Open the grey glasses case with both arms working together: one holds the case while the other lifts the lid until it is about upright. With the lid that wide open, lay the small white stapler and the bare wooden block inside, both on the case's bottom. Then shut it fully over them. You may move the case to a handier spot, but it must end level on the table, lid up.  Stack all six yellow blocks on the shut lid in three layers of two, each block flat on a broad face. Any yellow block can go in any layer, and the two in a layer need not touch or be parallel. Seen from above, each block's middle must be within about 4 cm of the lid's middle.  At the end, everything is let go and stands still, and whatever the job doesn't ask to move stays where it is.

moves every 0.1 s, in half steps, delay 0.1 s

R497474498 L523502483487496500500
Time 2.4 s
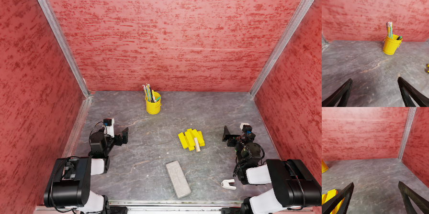C551 R590685370505508600600499495091 L442694373523530593597486480090

R496446495 L550502465477492500500
R496440495 L548500464477492500500
R487450487497498500500 L544506459470486500500
R474484478486496499500 L535526454459480501500
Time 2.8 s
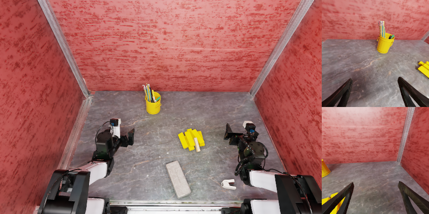C551 R590677368505504600600499495091 L451692369525535590597485479090

R471500472481496498500 L540524455459480501500
R463502459481496498500 L540510458463480502500
R459512446478496496500 L532512459462476504500
R452518435474494495500 L534514456459474504500
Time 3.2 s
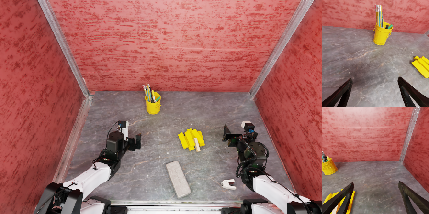C551 R584673363500509600600499500091 L461694362522550584597482486090

R472526448476498495500 L517510465470478502500
R475540448472500494500 L514508465472476504500
R471544442470502492500 L518508461472478504500
R457538431469498494500 L536500460469478504500
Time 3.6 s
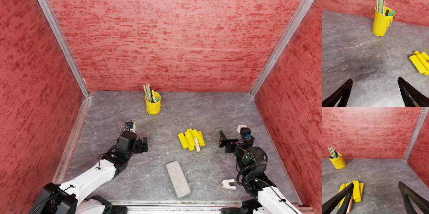C551 R576673355494515599600497507091 L468696356516564576598482494090

R474520445478502496500 L527498468475482503500
R483518447478506496500 L521506466472480504500
R477512445478506496500 L522512459470478507500
R464504432480502497500 L534508456468478506500
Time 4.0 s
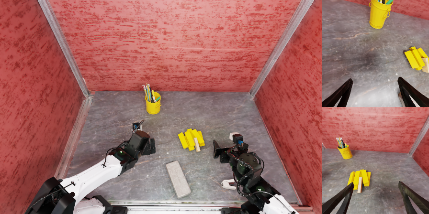C551 R566677344487528595599495515091 L477695350512574566598482502090

R482494448487508497500 L526504462474482505500
R491494450487512497500 L519504462474480505500
R489498446484512495500 L522504459472480506500
R474496435482508497500 L534504456470480507500
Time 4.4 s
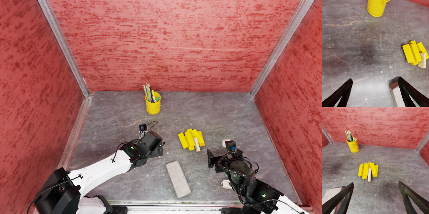C551 R559677335482534592598496520091 L484695345510581557598482508090

R488494453487510497500 L528502461475484506500
R494498455490514497500 L522504459472484506500
R492498451490514497500 L525506454470484507500
R473492436488508499500 L540504448465484506500
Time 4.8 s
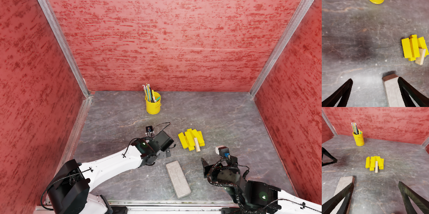C551 R551678325479543588597495525091 L491695340506588548598485516090

R487488455492510501500 L530504455471488505500
R493488457492512501500 L525506451470486507500
R490490454492510501500 L527506448467486507500
R472482441492504501500 L541504443464486508500
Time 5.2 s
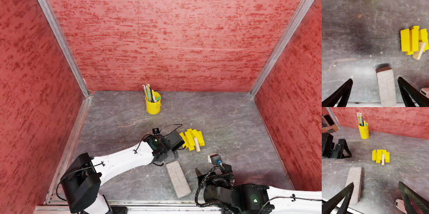C551 R544678315478552583596495529091 L499695335504593536597487522090

R480486457494506501500 L531504450470488507500
R483488459494508501500 L525504448468486508500
R480484454492506501500 L524504445465486509500
R464484439490500500500 L537504442463486509500
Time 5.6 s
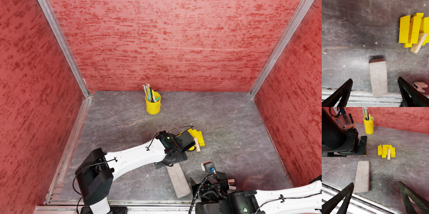C551 R536678305477558578595496531091 L509695329504597522595490528090

R474488452490500500500 L525504448468490508500
R480492457490500497500 L515510451471490511500
R483492459490500497500 L504512455474490510500
R477492457491498495500 L508512460477492510500
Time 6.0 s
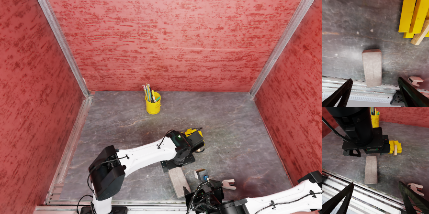C551 R529678297474563574594499534091 L516696324504599511594493533090

R481492463492498497500 L507512465480492510500
R491492473495500496500 L503508470483494509500
R496494482498500496500 L498514476485494509500
R501498488 L491518478487496510500
